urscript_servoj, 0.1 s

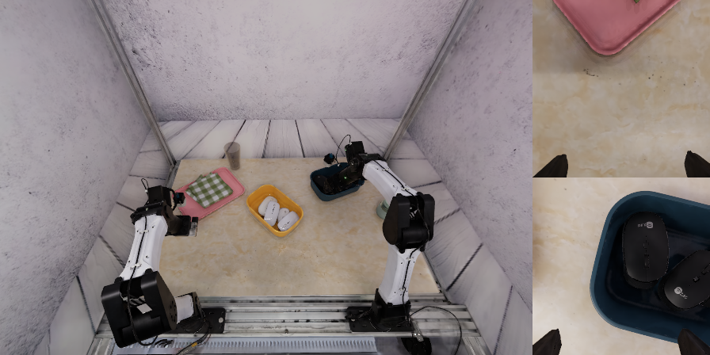R joints 6 117 101 -52 -13 -28, 481 -228 134, 35 24 -90, 58 -81 1, 86. L joints 17 74 57 -54 5 16, 270 371 140, 33 0 -94, 0 -100 0, 85. Camera -124 63 885, 65 0 -76, -1 -100 -1
servoj([0.1007, 2.0501, 1.7666, -0.9061, -0.2273, -0.4928]) # right
rq_move(1) # right
servoj([0.3013, 1.2946, 0.9905, -0.9493, 0.0858, 0.2719]) # left
rq_move(2) # left

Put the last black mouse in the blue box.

servoj([0.0997, 2.0341, 1.7498, -0.8998, -0.2662, -0.5153]) # right
rq_move(0) # right
rq_move(0) # left
